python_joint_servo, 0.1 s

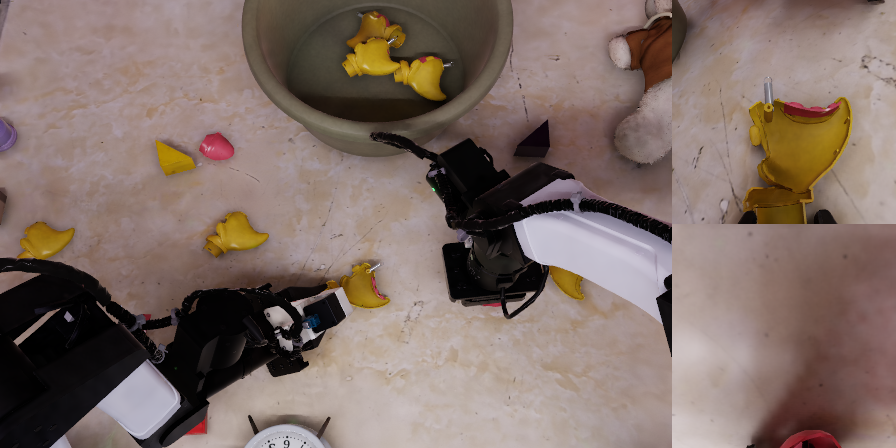R joints 33 105 61 -46 0 26, 257 -138 17, -1 -1 -100, 12 -99 0, 22. L joints -43 105 12 65 5 29, 242 53 19, 56 -67 -49, -82 -43 -36, 28. Camera -7 -1 850, 39 4 -92, 2 -100 -4
right.servo_j([0.573, 1.836, 1.067, -0.805, 0.002, 0.454])
right.gripper.move(0.022)
left.servo_j([-0.754, 1.836, 0.215, 1.128, 0.079, 0.501])
left.gripper.move(0.028)

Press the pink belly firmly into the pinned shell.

right.servo_j([0.574, 1.828, 1.070, -0.812, -0.003, 0.455])
right.gripper.move(0.016)
left.gripper.move(0.022)
